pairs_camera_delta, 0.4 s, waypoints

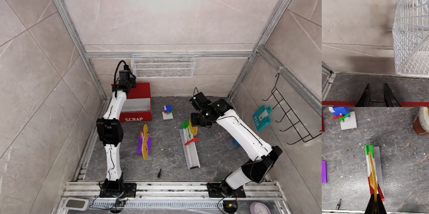R 204 91 754, -3 34 94, 100 2 2, 3. L -223 -190 959, -5 -39 92, 100 -5 4, 20. Camera 901, 0 -64 -77

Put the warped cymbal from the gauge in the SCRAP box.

R: position x=+3 y=-10 z=-7 rotation rx=+1.7 ry=+0.6 rz=+0.2 grip=-3 | L: position x=+0 y=+3 z=+2 rotation rx=-0.7 ry=-0.2 rz=+0.1 grip=-2
